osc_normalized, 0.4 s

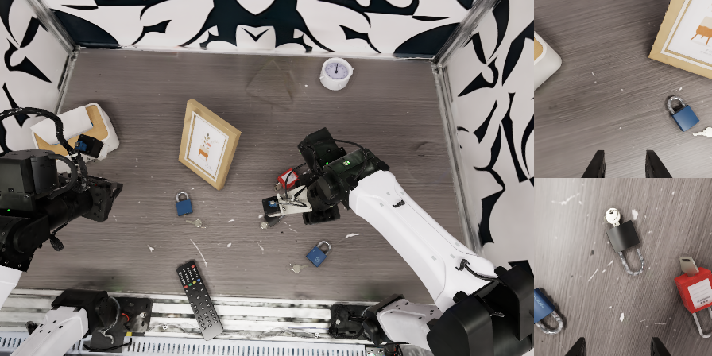R 242 -139 101, 1 20 -98, 97 24 6, 47. L 254 276 168, 56 -14 -82, -26 -97 -1, 32. Camera 66 -47 777, 34 0 -94, 3 -100 1

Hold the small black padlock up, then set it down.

[0.022, -0.247, 0.113, 0.045, -0.035, -0.400, 0.00, 0.000, 0.000, 0.000, 0.000, 0.000, 0.000, 0.32]
